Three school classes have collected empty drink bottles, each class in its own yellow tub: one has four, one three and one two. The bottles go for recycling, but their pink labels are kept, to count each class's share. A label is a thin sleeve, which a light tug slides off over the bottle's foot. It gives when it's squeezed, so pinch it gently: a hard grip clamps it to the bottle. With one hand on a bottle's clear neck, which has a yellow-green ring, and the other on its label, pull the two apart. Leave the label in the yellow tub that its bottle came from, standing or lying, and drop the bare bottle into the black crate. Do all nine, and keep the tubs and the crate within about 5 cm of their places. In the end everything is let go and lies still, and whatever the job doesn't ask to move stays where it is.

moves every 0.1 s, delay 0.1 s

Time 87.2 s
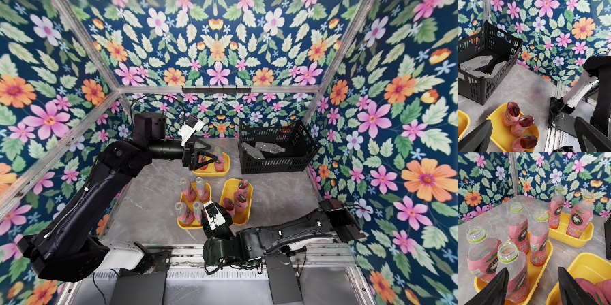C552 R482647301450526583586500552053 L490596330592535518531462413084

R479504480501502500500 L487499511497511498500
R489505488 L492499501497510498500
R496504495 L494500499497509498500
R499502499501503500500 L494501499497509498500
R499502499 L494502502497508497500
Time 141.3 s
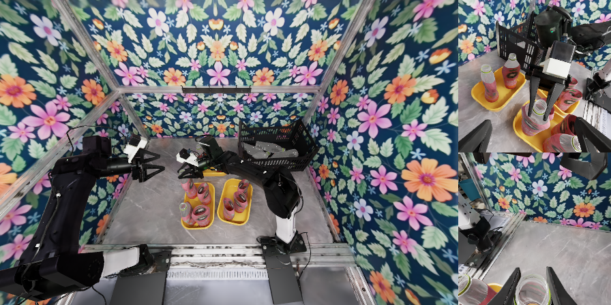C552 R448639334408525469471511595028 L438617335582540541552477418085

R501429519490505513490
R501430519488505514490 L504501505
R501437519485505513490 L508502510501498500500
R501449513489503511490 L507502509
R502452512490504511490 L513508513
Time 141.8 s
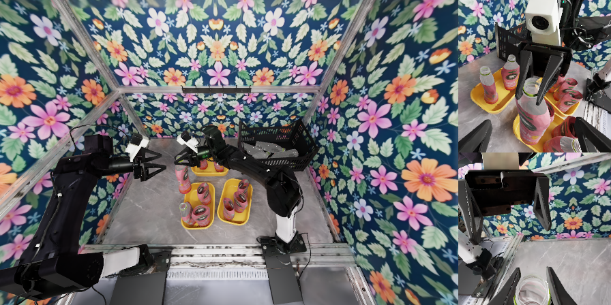C552 R447623342403511477480526595028 L440617336582540540551478417085

R502456509490505511490 L520513514
R502461507492505511490 L528517515
R502467505495504510490 L529516517
R503475503498502507490 L522513515501497500500
R504480500500501506490 L517510512502497500500
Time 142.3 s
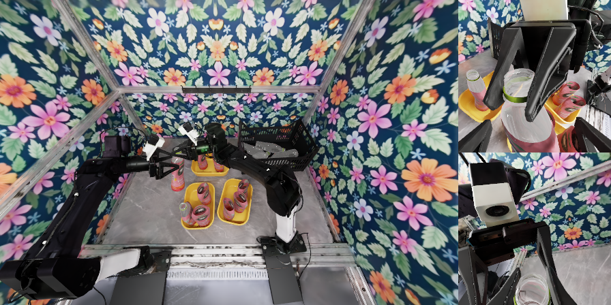C552 R447615346402501483484538591028 L450623340583541538550475417085

R504482499502500505490 L507506509502497500495
R504483499503500504490 L502505506502497500495
R504483498504500504490 L498503504501498500492
R504484498504500504490 L498504502501498500492
R503485498504500503490 L498504501501499500492
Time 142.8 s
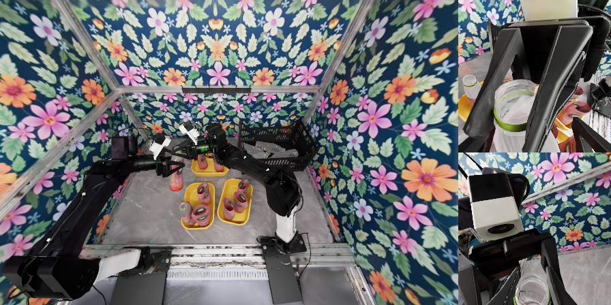C552 R447613346401499483484540590028 L454624343583540539551476417077

R503486498503500503490 L498504500500499500492
R503487499503500502490 L498504499499499500492
R503488499503500502490 L498504498499499500492
R503488499503500502490 L498503497499500500492
R503488500503500502490 L498502497498500500492
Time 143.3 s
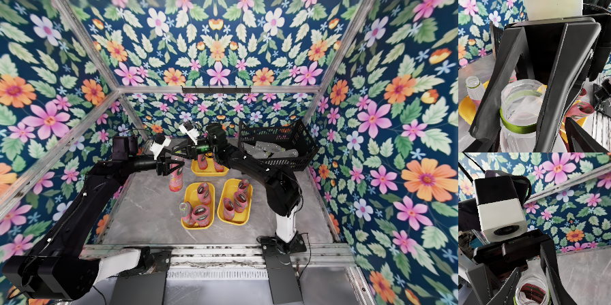C552 R447613346402498482483539590028 L454624343582539541552478417063

R503487501502501502490 L499505496498500500492
R504485502 L499508494498501500492
R505481505 L497516492497501500492
R506476507 L496524490496501500494
R508472510502501502490 L494531488495501500500
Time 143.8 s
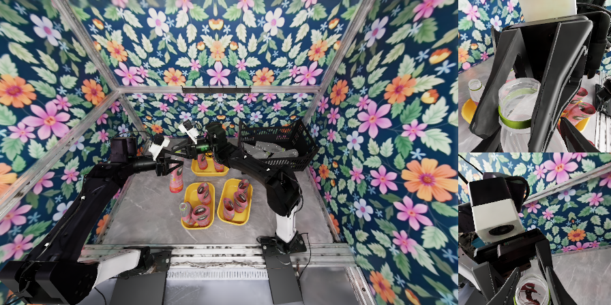C552 R447612345402499481482541590028 L453623343582537543552482416053

R509468513503501503490 L494537486493501501500
R511463516504502504490 L492545486491501501500
R512459520505503505490 L491553485488500502500
R515454523507505507490 L491561484485500503507
R516449524509506509490 L492563482483500503500
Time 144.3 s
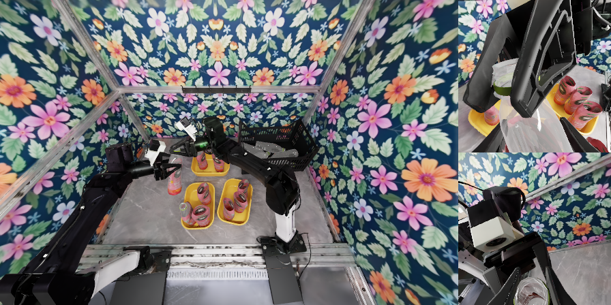C552 R446610345403504477481547586027 L451624340583530547552491415052

R517447523511507510490 L495561481480501503500
R516448519512506511490 L498556481481502502500
R507464508509502508490 L501541482485503501500
R502480505506502505490 L501529486490504500500
R499490505503501502490 L501517491496503499500
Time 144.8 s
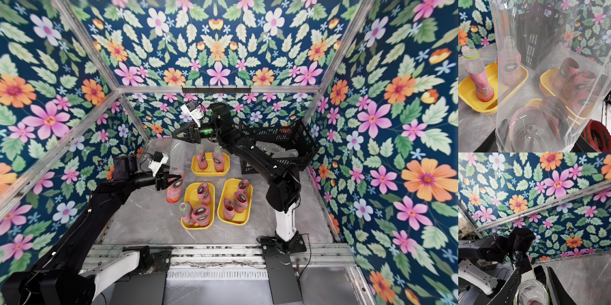C552 R452595352402498481482539590027 L448641336581540544555479419050

R500500500500500500490 L500500500500500500500
R500500500500500500490 L500500500500500500500
R497507499 L500495502
R496508499498499498490 L499495502
R495509497497499498490 L500495502
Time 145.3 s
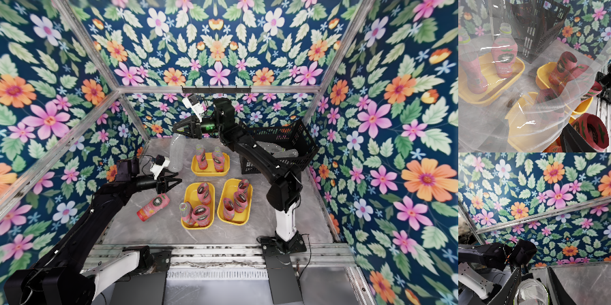C552 R454589353402494483482533593027 L448645334581542541554475420050

R495509498497499498490 L500495503
R495510498497499498490 L500495503
R496511498497499497490 L499495503
R496511499497499497490 L499495503
R508509502500502498490 L497501501500500505538
R518507503504505499490 L494507499497500509538
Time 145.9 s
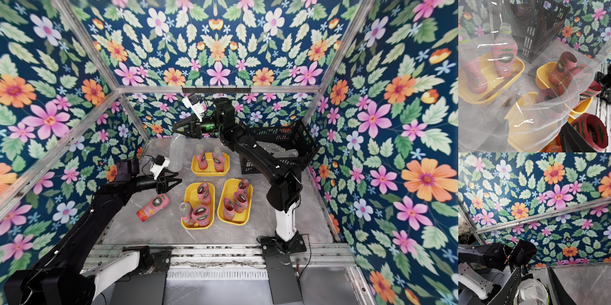C552 R454589353402494483482532593027 L448645334581542541554475420058

R532504505508508499490 L490511499495500513521
R541497509513510500490 L488516500493500515500
R544494511514511501490 L487520499492500516500
R543498511514510500490 L487521498491500517500
R541504512512510499490 L486520497491500517500
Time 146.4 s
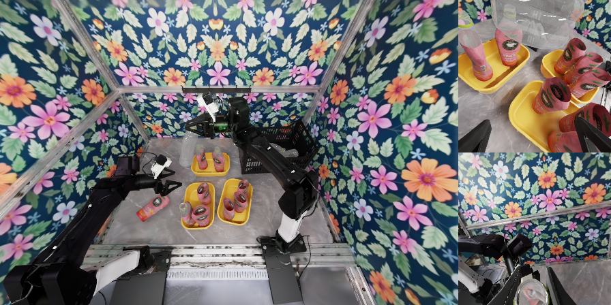C552 R468586354400495493492521597027 L445648333574555539558478422087

R540506514512509499490 L486519498491500517500
R527508511509506499490 L490515497493501513500
R527505510509505499490 L491515497493501513500
R530504510510505498490 L490515497493501514500
R538504511512506498490 L489516498492501516500
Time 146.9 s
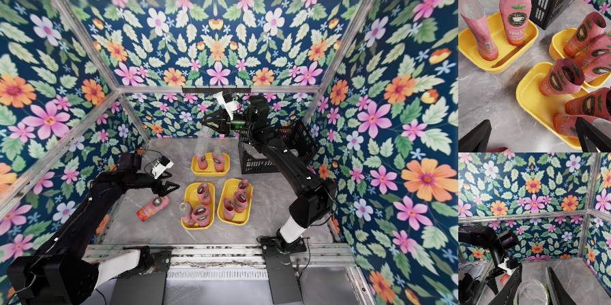C552 R482585359400495506505507600027 L440653333563570534562481424087

R530504509509505498490 L491513499494501512500
R528505508509504498490 L490514498493501513500
R530506510509504498490 L489515497493501514500
R536507513510505498490 L488516498492501516500
R529507512508505499490 L491513498493501512500
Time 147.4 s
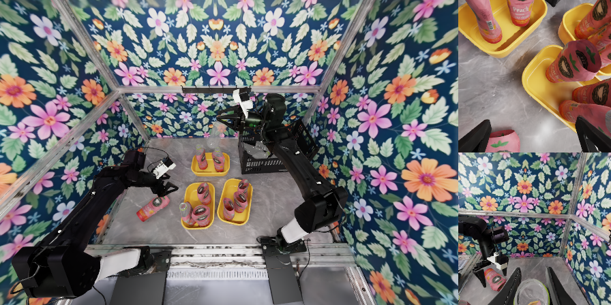C552 R498582364402494517517492598027 L437658333550582528565485426087

R527505510509504499490 L490514498493500513500
R529506511510504498490 L489514497492500514500
R536505514512506498490 L488515497491501515500
R529506513509505498490 L490512498493500512500
R527509512509505498490 L489513497492500513500
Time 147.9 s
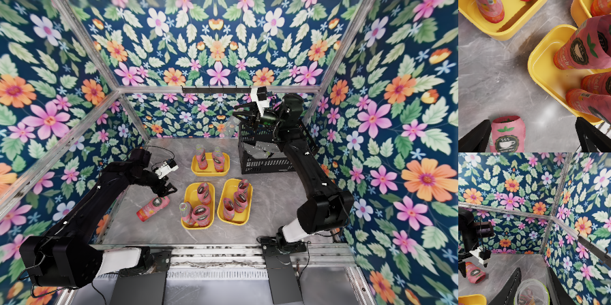C552 R511581369404492525526479594027 L434662332539589522567489427087

R529510514510505498490 L488514496492500514500
R536512517512507498490 L487516497490500516500
R529511515509506499490 L489513497492500512500
R526516517509506499490 L488513496492500513500
R527521520509506499490 L487513495491499514500
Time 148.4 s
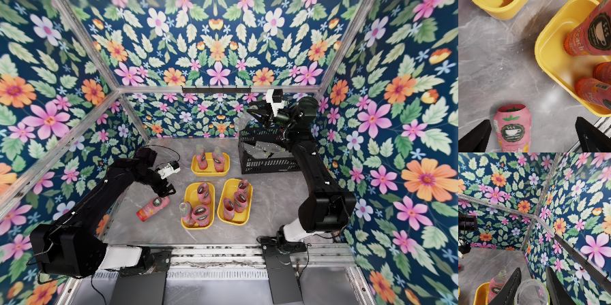C552 R524581373407488534536465587027 L431666332526595516568493427087

R533525526510508499490 L487515495490499516500
R527524524506507499490 L489512496491499513500
R522533527504506500490 L488512495491499513500
R519540528504507500490 L486512495491499514500
R523546532506509501490 L486514495490499516500
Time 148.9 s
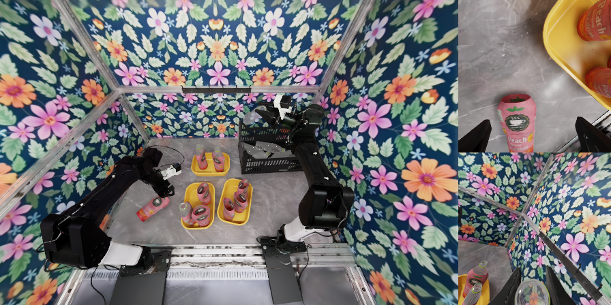C552 R533585377410484540542452577027 L428670332513599509568497427087

R521540530503508501490 L488512494491499514500
R517540528501508502490 L488511494491499514500
R511537524500507503490 L487510494491499514500
R510539524498507503490 L487511495491499514500
R510540525497506503490 L488511494491499513500
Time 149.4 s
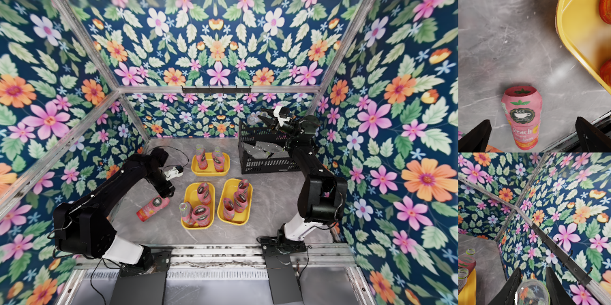C552 R538596383412481544547447570027 L425674332499600502569502427087

R508533522496505503490 L490508493493499510500
R507525517496504502490 L490509493492499512500
R506519514496503502490 L489510493491499513500
R506517513495503502490 L488512493490499514500
R506518513495503502490 L488511493490499513500
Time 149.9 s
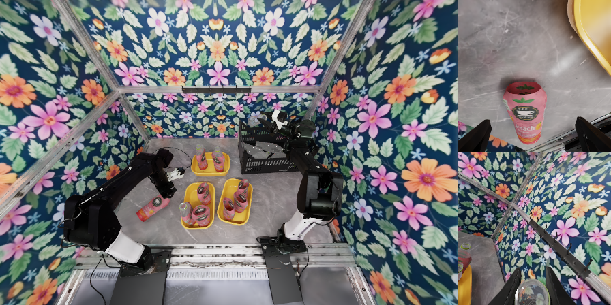C552 R539600386414480546549446568027 L423677331489599496569505427087

R506518513494503502490 L488508493491499513500
R505517512494503502490 L489507493491500513500
R504513509495502501490 L489508492491500513500
R502507505497501501490 L489508491491500512500
R501503502 L490505491492500510500
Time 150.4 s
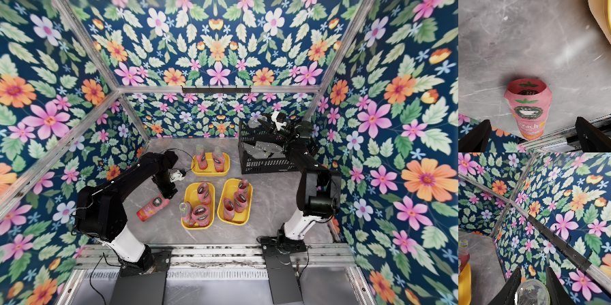C552 R540604389415480549552450569027 L421681331477597490568508427087

L492502491494500508500
L493500492494500506500
L494500492495500505500
L494500492494500505500
L494500492494500505500
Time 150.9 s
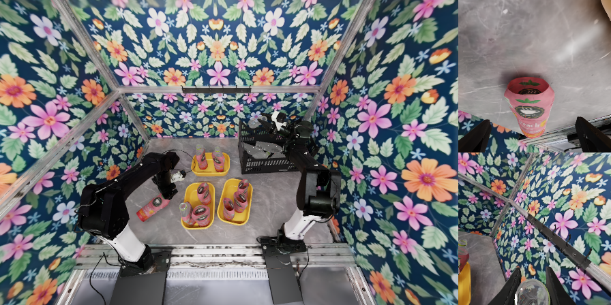C552 R540605389415480550552450569027 L420682331475596489568509427087

L495500493495500504500
L497500494497500503500
L498500496
L499500498
hold
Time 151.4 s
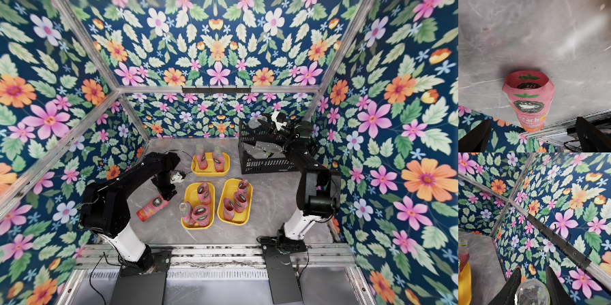C552 R540605389415480550552450569027 L418682330471594485568509427087

hold
hold
R500500500500500500527 L492508499498499499505
R500500500500500500527 L483514497496498498505
R499500500500500500523 L478525495495498498500
L474535492495498498500
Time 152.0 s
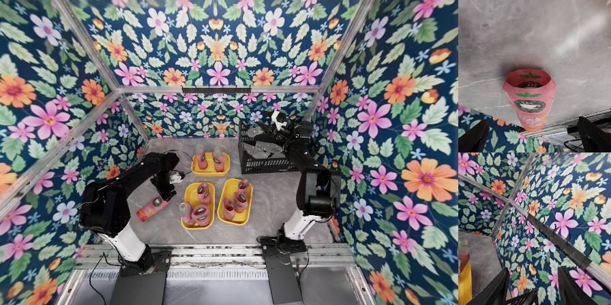C552 R540605389415480550552451569052 L416683329471594483569508428091

L481537493497500498500
L488535496
L493529499
L494525500
L493522499501501499500
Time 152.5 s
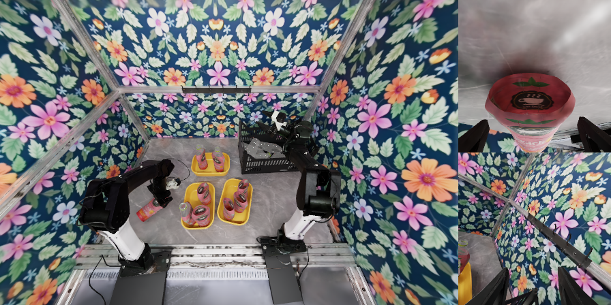C552 R540605389415480550552451570052 L410694325472593477570504429091

L493521497
L494516498
L496511498
L497507500500500499495
L497505499499500499495
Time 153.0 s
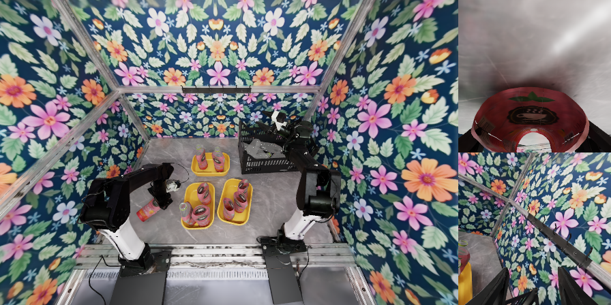C552 R540605389415481550552451570052 L409699324473594478570504429090

L497505498499500499492
L497505498499500499492
L498504499500501500492
L500503498499501500492
L500502499499501500492
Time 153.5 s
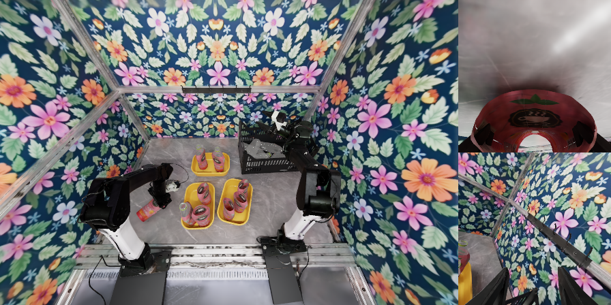C552 R540605389416481550552451570052 L408700324473594478571504429077

L500501500500500500492
L500500500500500500492
L500500500500500500492
L500500500500500500492
L501500500500500500492
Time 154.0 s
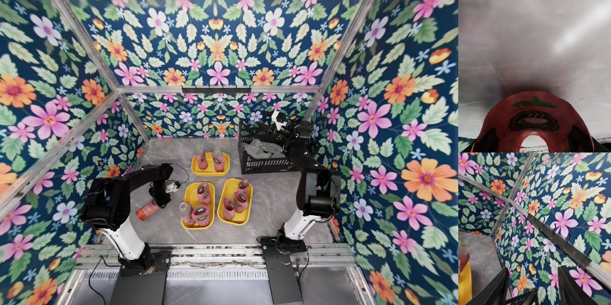C552 R540605389416480550552451569052 L408700324473593478570504429062

L501500500500500500492
L501500500500500499492
L501500500500500499492
L501500500500500499492
L501500500500500499492
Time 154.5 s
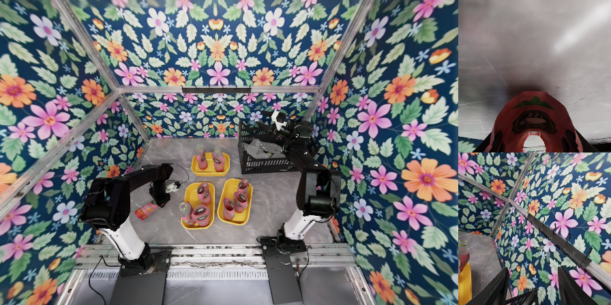C552 R540605389416480550552451569052 L408700324472593478570504429050

L501500500500500499492
L501500500500499500493
hold
hold
hold
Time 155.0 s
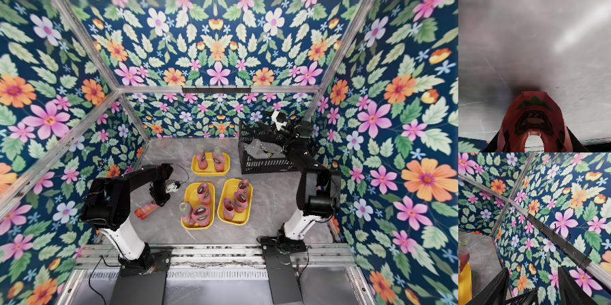C552 R540605389416480550552451569052 L408700324472593478570503429041

hold
hold
hold
hold
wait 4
L500489498499501499500
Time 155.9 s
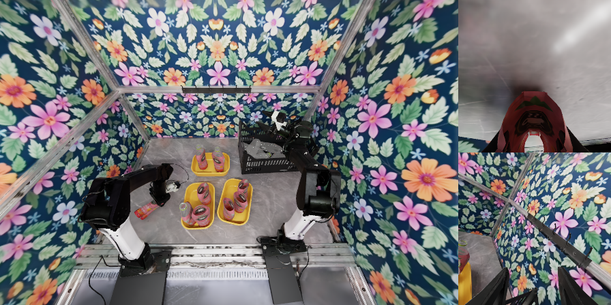C552 R540605389416480550552451569052 L408700324472593477570504429041

L500478496
L501470498500502497500
L503465502504503494500
L505462504509503490500
L507462504511504486500
L512460505514505482500
